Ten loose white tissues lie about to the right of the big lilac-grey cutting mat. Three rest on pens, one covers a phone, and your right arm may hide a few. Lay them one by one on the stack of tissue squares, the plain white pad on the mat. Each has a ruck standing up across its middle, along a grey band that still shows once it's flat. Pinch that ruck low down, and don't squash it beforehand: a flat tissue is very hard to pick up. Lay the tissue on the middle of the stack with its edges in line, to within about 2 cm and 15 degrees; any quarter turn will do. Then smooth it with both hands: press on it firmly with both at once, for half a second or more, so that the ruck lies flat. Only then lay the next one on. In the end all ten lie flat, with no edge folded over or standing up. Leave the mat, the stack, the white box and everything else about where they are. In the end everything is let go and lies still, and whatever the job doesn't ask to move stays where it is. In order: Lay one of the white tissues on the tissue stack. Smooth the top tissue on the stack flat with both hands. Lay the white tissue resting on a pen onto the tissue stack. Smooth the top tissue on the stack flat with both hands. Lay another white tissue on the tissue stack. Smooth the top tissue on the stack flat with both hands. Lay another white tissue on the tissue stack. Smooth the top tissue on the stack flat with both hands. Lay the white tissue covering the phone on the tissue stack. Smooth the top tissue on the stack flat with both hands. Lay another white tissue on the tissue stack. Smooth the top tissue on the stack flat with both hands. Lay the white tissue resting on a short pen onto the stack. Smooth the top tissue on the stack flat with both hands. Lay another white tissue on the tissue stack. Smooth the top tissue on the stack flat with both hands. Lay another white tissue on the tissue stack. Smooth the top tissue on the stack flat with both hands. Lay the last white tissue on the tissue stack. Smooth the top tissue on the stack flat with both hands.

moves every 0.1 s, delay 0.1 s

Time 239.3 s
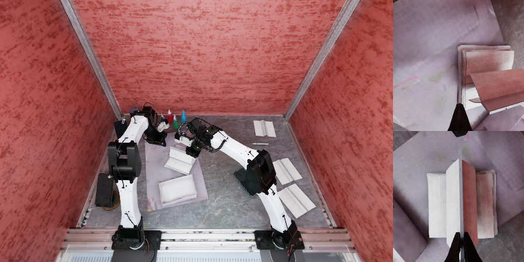C551 R494698372456589515538503592002 L464700386539592504586464464000

R498520501
R499513500
R498510501
R499510500
R500512499
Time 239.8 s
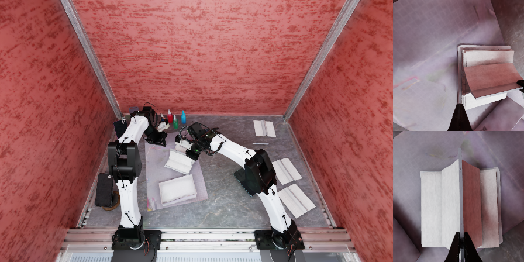C551 R494704373455588516538502593002 L464700386539592504586464464000

R501513498
R500511498
R500512498
R501513498
R501514497
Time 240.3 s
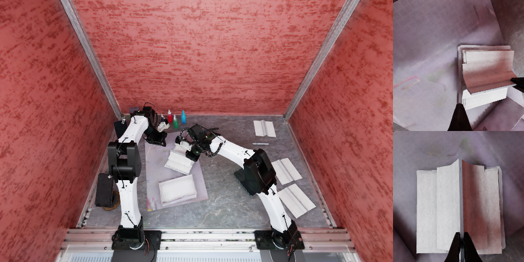C551 R493707373454587517538502593003 L464700386539592504586464464000

R502512497
R502510497
R502509497
R502510496
R502510496
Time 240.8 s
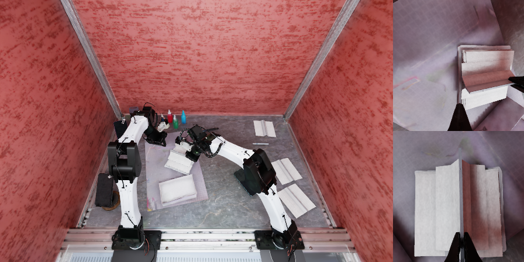C551 R493708374454587518538501593003 L464700386539592504586464464000

R502509496
R501506497
R500505498
R500504498
R500503499
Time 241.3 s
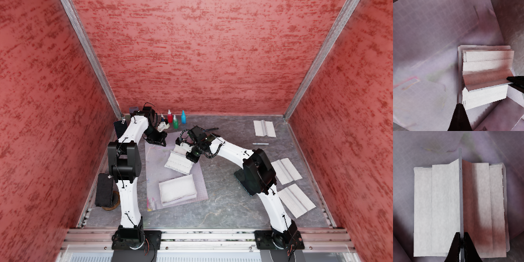C551 R494710373454587517538502593002 L464700386539592504586464464000

R501503499
R501503500
R501502500
R501502500
R501502500
R501502500
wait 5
R500502500500500500514
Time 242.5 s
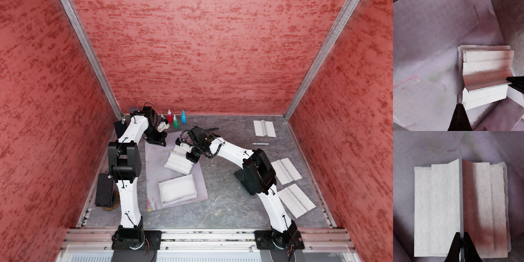C551 R494710373455588517538502593003 L464700386539592504586464464000

R500502500500500500512
R500501500500500500509
hold
hold
hold
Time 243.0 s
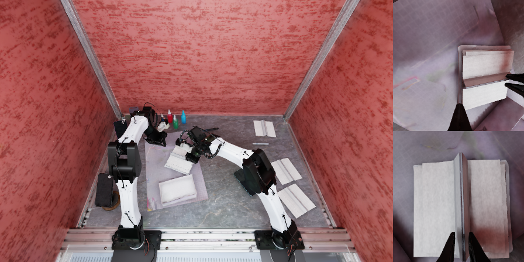C551 R494711372455588516538502593014 L464700386539592504586464464000

L509505496
L517510493
L515508494
R500499501501501500500 L518502498
L516496503506499500500
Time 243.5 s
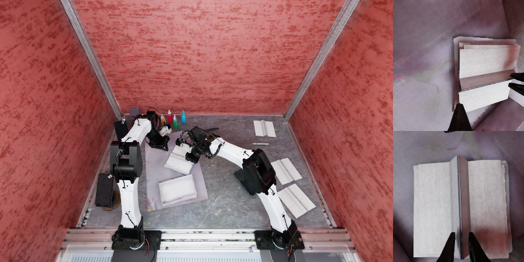C551 R494710372455588516538502593014 L467706383539592499586463465000

L515497502505499500500
L512492503506499500500
R500499500502500499500 L510490505507499500500
L507490504507499500500
L506490503506499500500
